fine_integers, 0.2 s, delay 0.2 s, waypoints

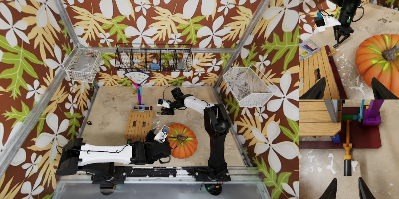R 404 -33 82, 6 65 -76, 100 -10 -1, 34. L 172 6 200, 80 -34 -50, -50 -83 -25, 74. Camera -118 66 881, 63 0 -78, 0 -100 0
40403,-3313,8150,-19108,-17259,-6949,3412,17212,615,20037,25130,-9012,15439,7404

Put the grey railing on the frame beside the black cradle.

40405,-3312,8151,-19096,-17156,-7031,3520,11390,193,18171,24565,-12047,15056,7506
